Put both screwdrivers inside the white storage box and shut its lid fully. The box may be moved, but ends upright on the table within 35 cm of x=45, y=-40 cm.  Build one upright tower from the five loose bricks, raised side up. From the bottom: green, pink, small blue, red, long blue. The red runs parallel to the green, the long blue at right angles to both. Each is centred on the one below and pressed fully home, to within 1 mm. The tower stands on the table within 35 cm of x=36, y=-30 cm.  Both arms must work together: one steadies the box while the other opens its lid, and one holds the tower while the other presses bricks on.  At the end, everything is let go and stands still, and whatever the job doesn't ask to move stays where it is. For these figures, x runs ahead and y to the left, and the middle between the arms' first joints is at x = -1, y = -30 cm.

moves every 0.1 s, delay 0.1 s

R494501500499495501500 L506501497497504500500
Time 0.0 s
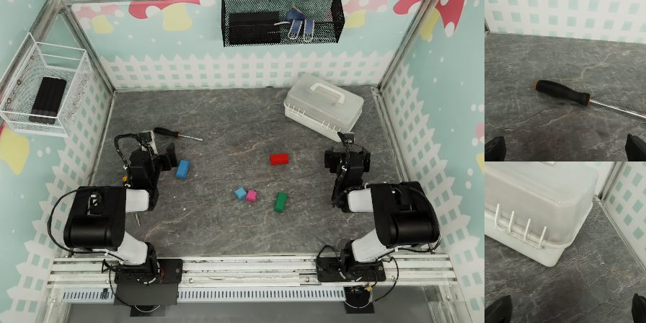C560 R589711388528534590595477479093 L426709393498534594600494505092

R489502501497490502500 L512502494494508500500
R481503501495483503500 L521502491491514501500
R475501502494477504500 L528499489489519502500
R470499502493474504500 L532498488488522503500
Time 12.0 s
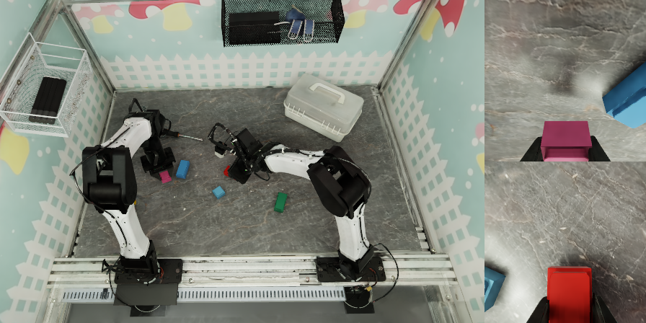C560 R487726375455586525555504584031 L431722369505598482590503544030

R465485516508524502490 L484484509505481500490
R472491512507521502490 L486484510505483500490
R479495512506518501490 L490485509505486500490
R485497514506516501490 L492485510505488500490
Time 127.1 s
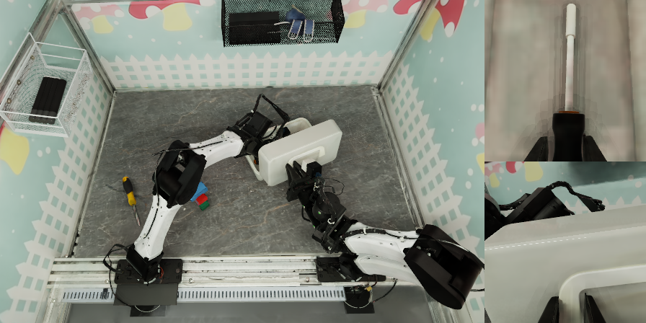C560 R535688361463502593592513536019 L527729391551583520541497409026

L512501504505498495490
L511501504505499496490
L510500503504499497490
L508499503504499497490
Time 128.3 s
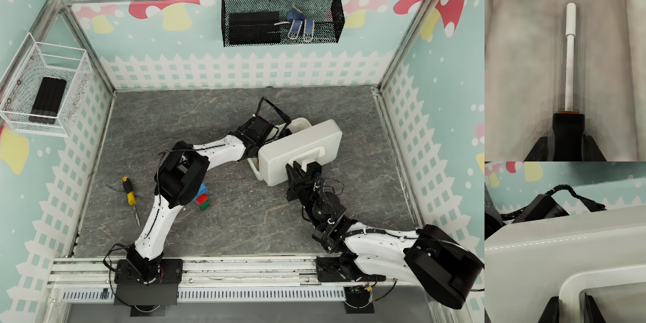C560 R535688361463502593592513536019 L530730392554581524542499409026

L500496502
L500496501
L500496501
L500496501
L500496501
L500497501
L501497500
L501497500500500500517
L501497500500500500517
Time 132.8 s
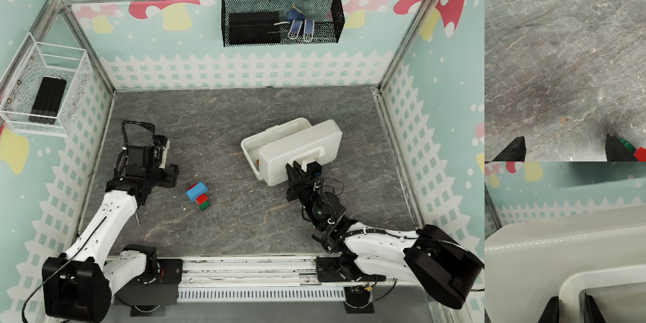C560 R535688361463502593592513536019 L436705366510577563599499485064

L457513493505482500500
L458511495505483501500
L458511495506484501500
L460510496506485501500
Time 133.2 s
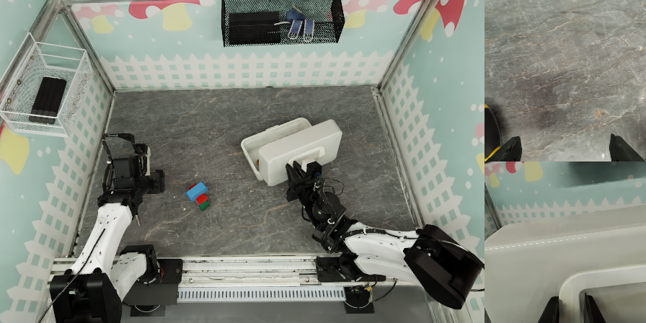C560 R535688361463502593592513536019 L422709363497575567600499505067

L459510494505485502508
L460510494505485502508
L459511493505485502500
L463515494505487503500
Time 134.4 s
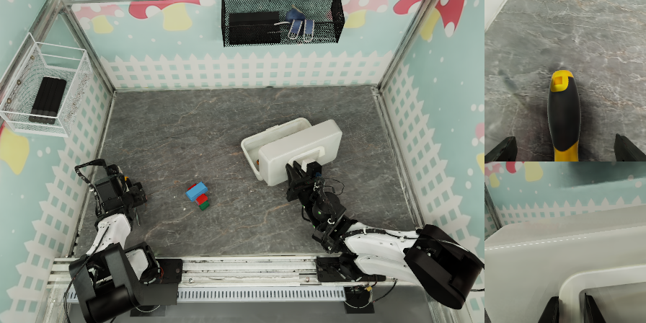C560 R535688361463502593592513536019 L401725357476572565593500536075

L501513496
L501513496498501500500
L502513495498501500500
L502513495497501500500
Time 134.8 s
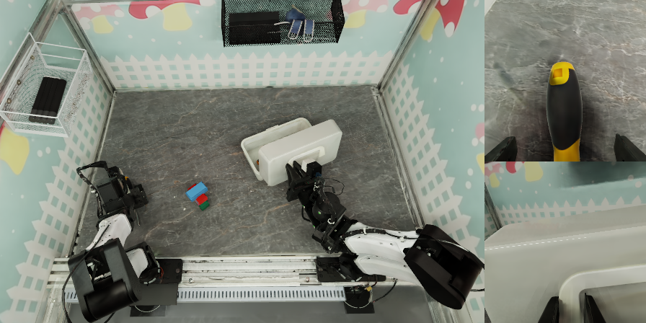C560 R535688361463502593592513536019 L401728357476573564593499536075

L501511496
L501509497
L501507497
L501506497
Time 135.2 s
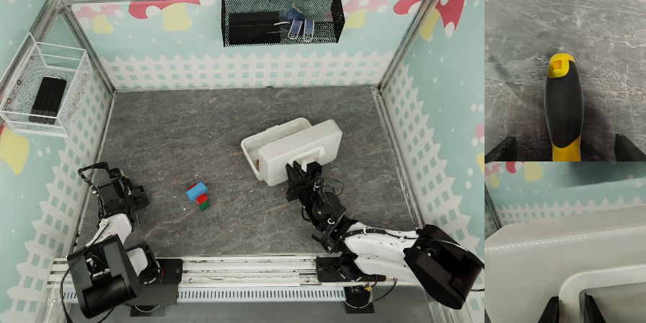C560 R535688361463502593592513536019 L401729356476574563593499536075

L501506497
L501506497
L500505497
L500502499
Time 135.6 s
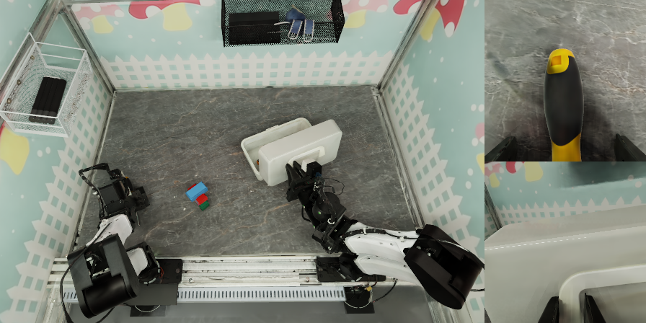C560 R535688361463502593592513536019 L401730356477574563594500535075

hold
hold
hold
hold
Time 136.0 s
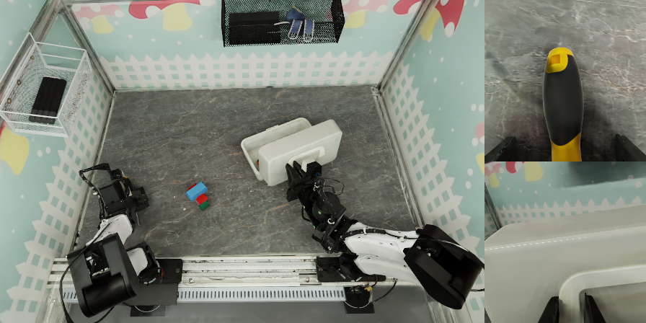C560 R535688361463502593592513536019 L401730356477574563594500535075

L499502501500498499500
L498504503500496499500
L498504504500496499500
L498502505501496500500
L499500503500496499470
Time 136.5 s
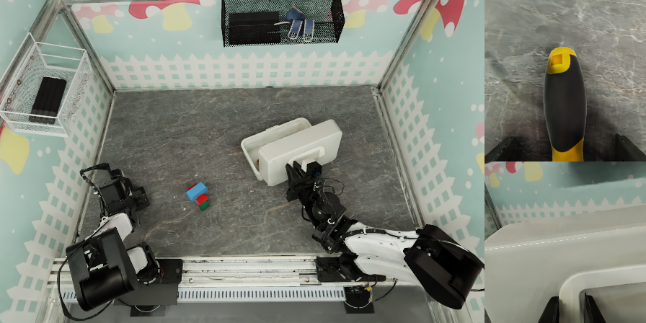C560 R535688361463502593592513536019 L401731357476574563593500536075

L500501501500497499470
L500500500500497499483
hold
hold
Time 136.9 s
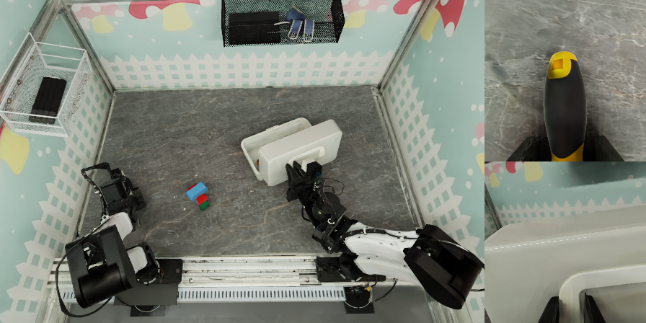C560 R535688361463502593592513536019 L401731357474574562593501537045

hold
hold
hold
L500501499499500499460
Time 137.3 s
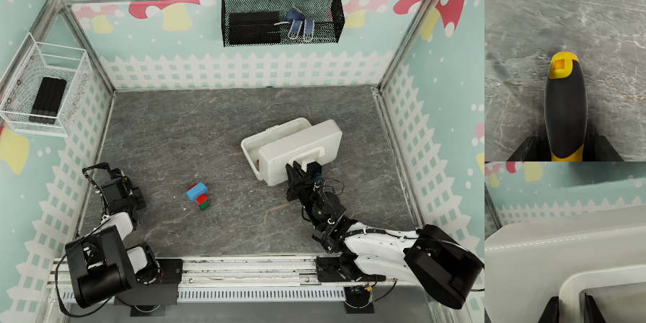C560 R535688361463502593592513536019 L401731357474574562592500539045

L500501499499500500460
L501501499499501499477
L501501500499501499476
L501501500499501499476
L502486500
L503471500
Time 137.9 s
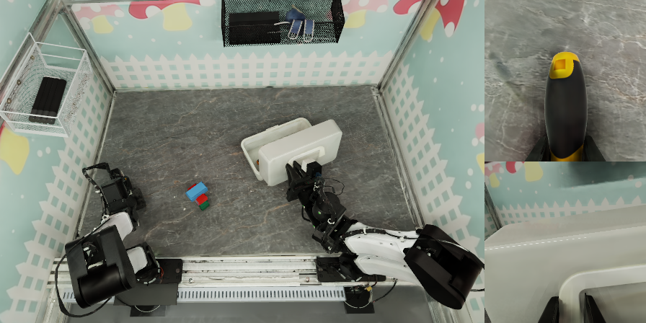C560 R535688361463502593592513536019 L400731357473575561592500539025

L517460510500507500490
L530454521502513501490
L539468525501517500490
L538482523500516500490
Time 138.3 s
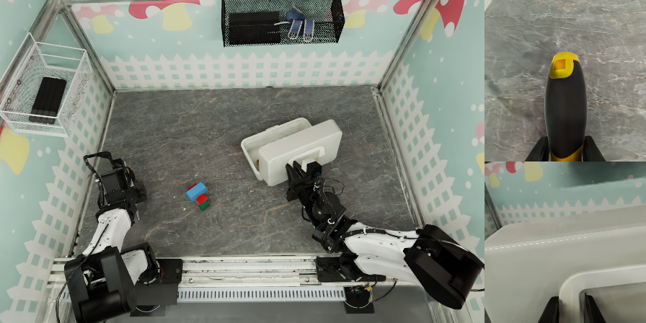C560 R535688361463502593592513536019 L409719362483575564597500526025

L535490522501514500490
L522491518502509500490
L522485523505509501490
L525481528507510501490
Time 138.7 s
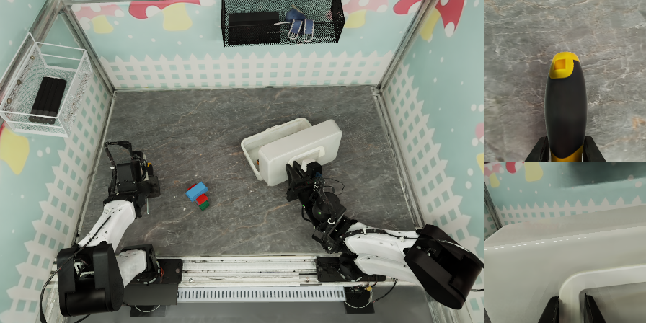C560 R535688361463502593592513536019 L419721365493578562599500512025

L533480533507514501490
L524481528507510500490
L524479530508510500490
L528478533509512500490
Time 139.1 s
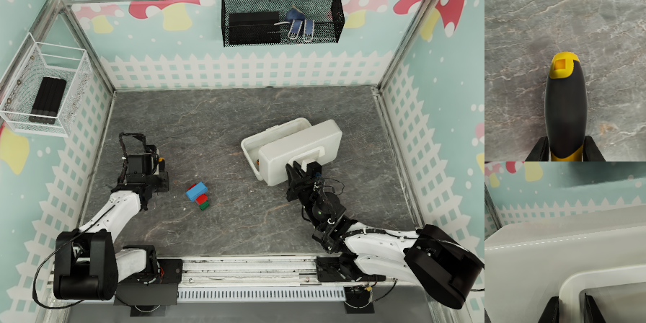C560 R535688361463502593592513536019 L428720370500580561600500500025

L536478537509516500490
L528479531510513500490
L528478530510513499490
L532478531509514499490
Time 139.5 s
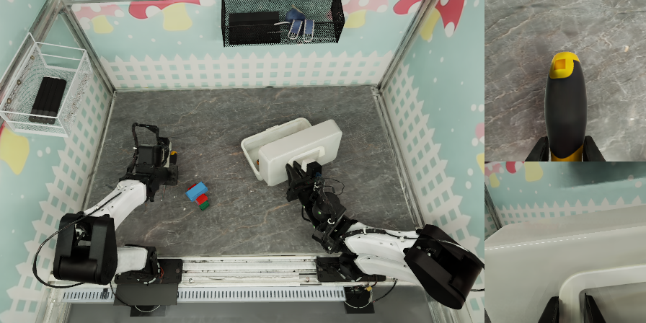C560 R535688361463502593592513536019 L438719375508580560599499487025

L540478535509517499490
L532479529509514499490
L532480525509514499490
L536480524509515499490
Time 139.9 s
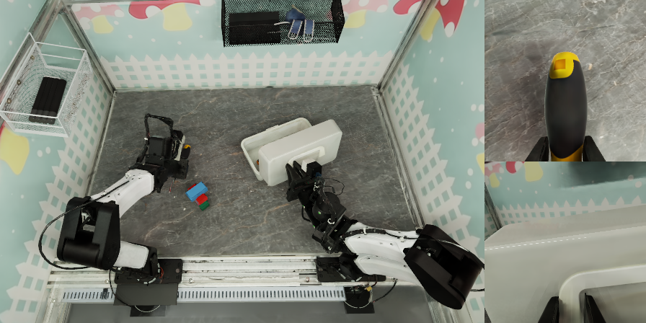C560 R535688361463502593592513536019 L448717381517579559596499473025

L543479528508518499490
L549479526508520498490
L548479523508520498490
L548481518507520498490
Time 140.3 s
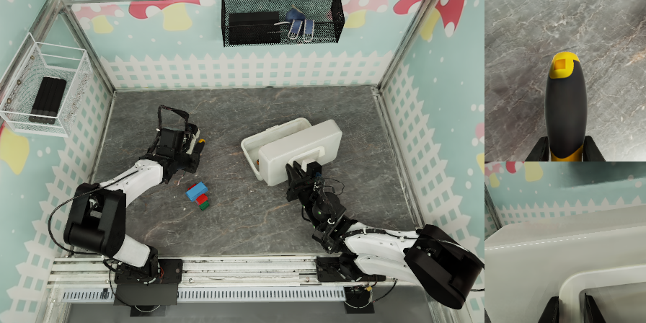C560 R535688361463502593592513536019 L461714387528578556590499457025

L549483515506520498490
L550483514505520498490
L550483513505520498490
L536485510505515498490
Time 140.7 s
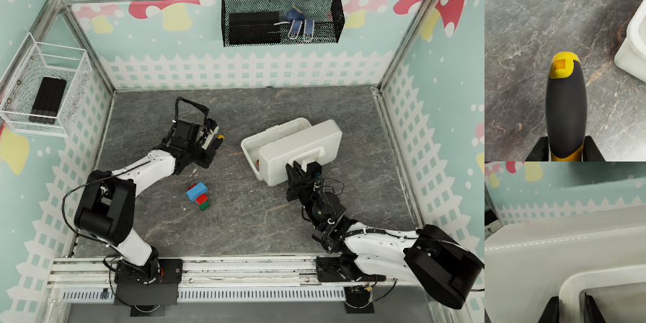C560 R535688361463502593592513536019 L475712390538577550581498441025

L536486509505515498490
L539487508504516498490
L547486511504518498490
L538486509505515498490
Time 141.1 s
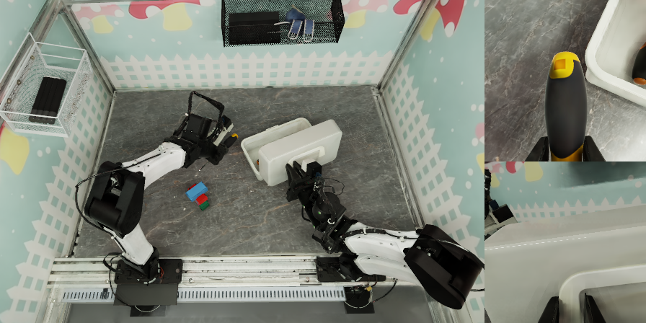C560 R535688361463502593592513536019 L486711391545577544572498431025

L537486507505515498490
L539487507504516498490
L547486510504518497490
L537487508504515497490
